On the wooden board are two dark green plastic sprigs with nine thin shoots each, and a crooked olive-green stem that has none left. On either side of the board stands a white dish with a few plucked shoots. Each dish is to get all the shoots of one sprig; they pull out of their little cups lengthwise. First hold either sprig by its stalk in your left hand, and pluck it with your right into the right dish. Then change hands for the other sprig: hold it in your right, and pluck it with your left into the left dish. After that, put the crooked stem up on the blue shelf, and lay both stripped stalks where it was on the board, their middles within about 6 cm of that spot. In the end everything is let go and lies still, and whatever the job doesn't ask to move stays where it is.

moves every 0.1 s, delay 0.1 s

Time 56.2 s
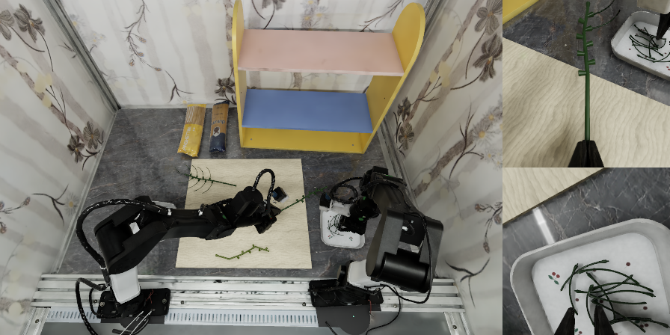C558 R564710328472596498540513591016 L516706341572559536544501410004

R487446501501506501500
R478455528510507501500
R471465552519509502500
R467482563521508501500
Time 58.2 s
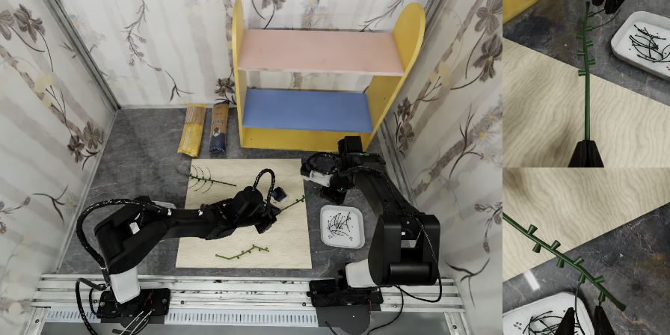C558 R551699351477595521543491590016 L516706341572559536544501410004

R499495499502501500500
R499490498504501500500
R499487497505500500500
R498485497506500500500
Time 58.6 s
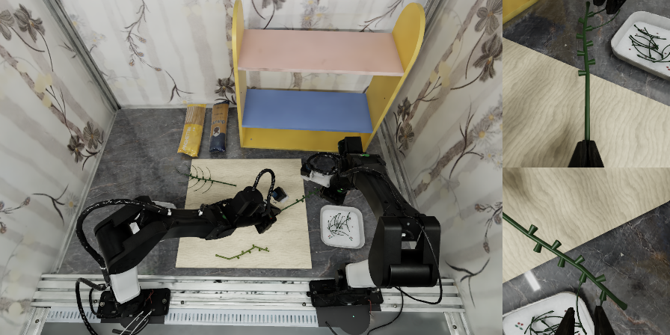C558 R551698351477595522544490589016 L516706341572559536544501410004

R498498497501500500500
R499510496495500499500
R500511497495500499500
R500508499496499499500
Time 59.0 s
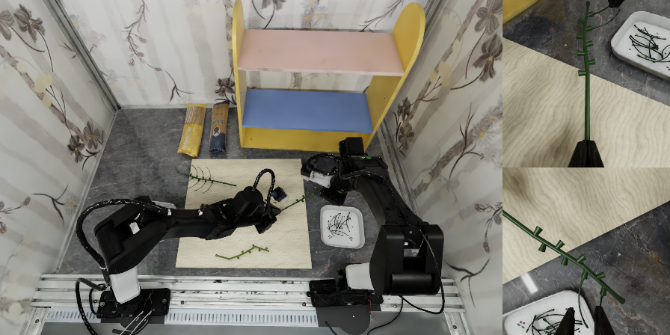C558 R551697350477595523544489589016 L516706341572559536544501410004

R500502499
hold
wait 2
R500509498496499500500
R500517496492499500500
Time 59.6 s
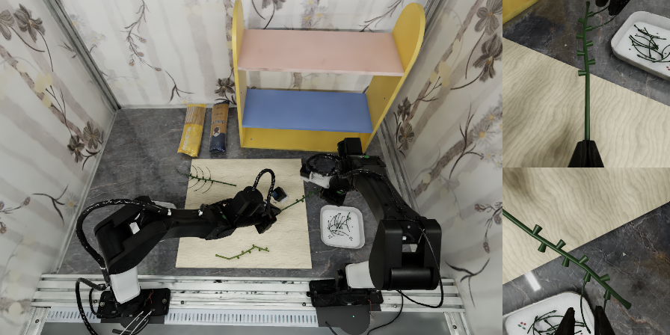C558 R551699350478595521544491589016 L516706341572559536544501410004

R500520495490500500500
R500519495491500500500
R500510497495500500496
R500505498
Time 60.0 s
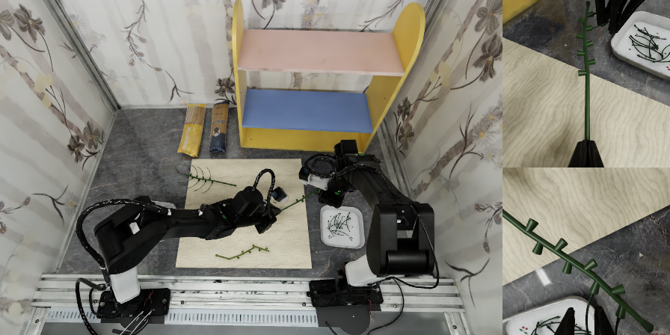C558 R551705349478597512544499590015 L516706341572559536544501410004

R500501500499499500485
R501501500499499500487
R511497482498495501500
R522492465497491502500
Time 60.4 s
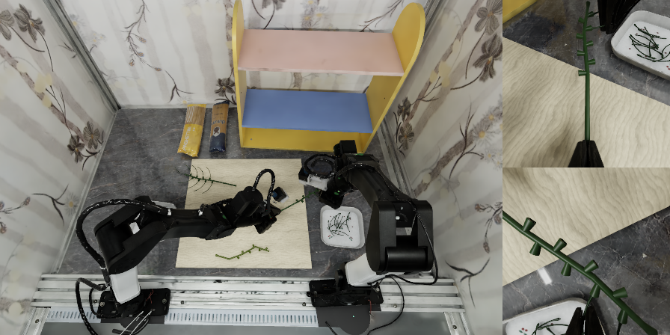C558 R551706348477597511543500590003 L516706341572560535544501410004

R536490446497491503500
R545488435497492503497
R538491449499495503497
R529495465501497503497
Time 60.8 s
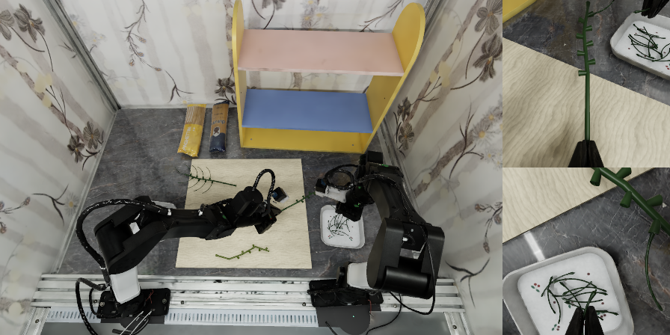C558 R564703336478597510543501590003 L516706341572559535543501410004

R514516488502498502497
R503534503503499502497
R497535504502499502497
R496528504501499503497
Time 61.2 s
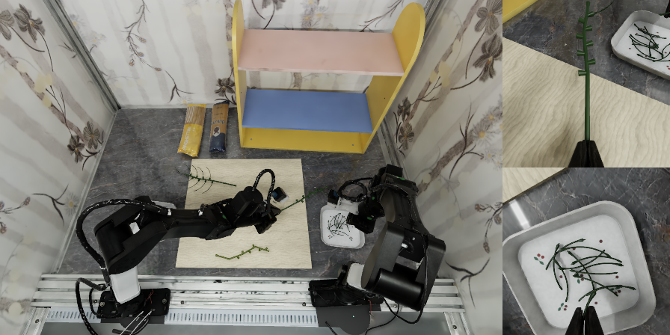C558 R570709330477597509543502590003 L516706341572559536544501410004

R496511501501500503514
R494501497499500503514
R493482494498500504511
R492466492497500504500
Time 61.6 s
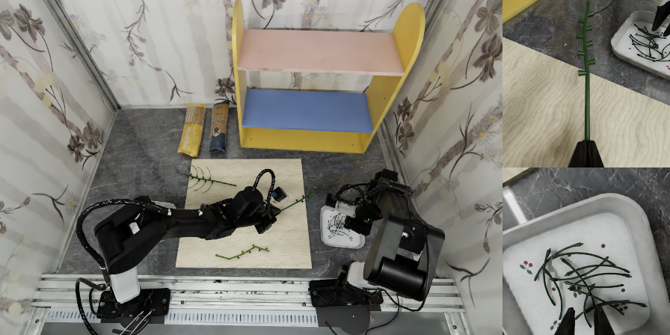C558 R570714330477597509543502590016 L516706341572559536544501410004

R490449499500501503500
R488440504502501503500
R480451524506499503500
R474465543508497502500
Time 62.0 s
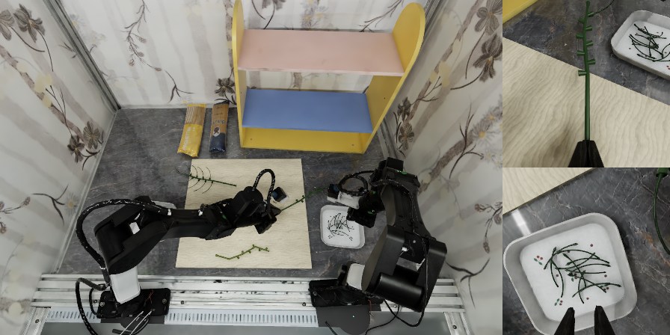C558 R569700334478597513542497591016 L516706341572559536544501410004

R467480557511494502500
R466487567514493502500
R473489555513495502500
R480488542511496503500
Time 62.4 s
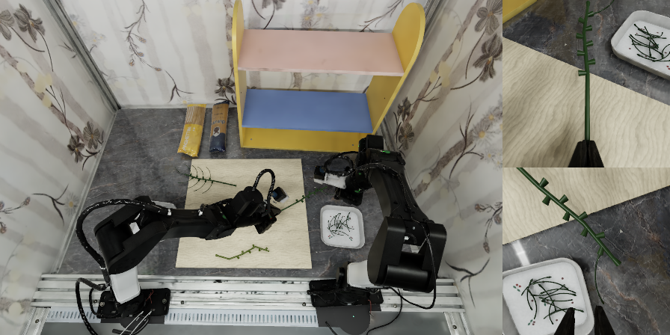C558 R559694349477595519532489594016 L516706341572559536544501410004

R493502516502499501500
R502517497494501499500
R503517493494501499500
R502511494496501499500
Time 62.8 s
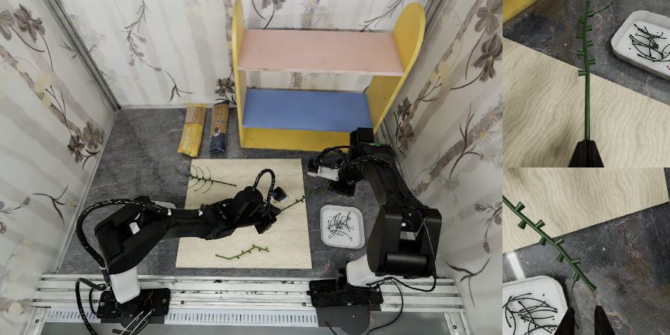C558 R557696355476595520530488595016 L516706341572559536544501410004

R502503498
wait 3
R500509495496501501500
R499518491492501501500
R498522491490501501500
